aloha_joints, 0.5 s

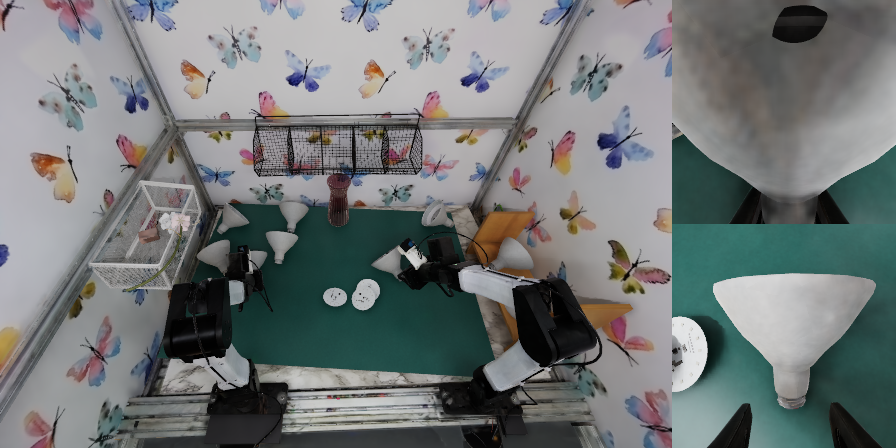R joints 16 92 46 -8 -14 -20, 358 -160 74, 49 41 -77, 64 -77 0, 55. L joints 10 93 33 9 0 1, 358 370 32, 63 11 -77, 15 -99 -2, 34. Camera -149 81 885, 66 0 -75, 0 -100 1
[0.169, 1.615, 0.584, 0.150, -0.004, 0.009, 0.36, 0.279, 1.610, 0.809, -0.138, -0.252, -0.352, 0.60]

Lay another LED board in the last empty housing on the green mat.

[0.151, 1.427, 0.610, -0.173, -0.015, 0.008, 0.58, 0.279, 1.610, 0.809, -0.138, -0.252, -0.352, 0.60]
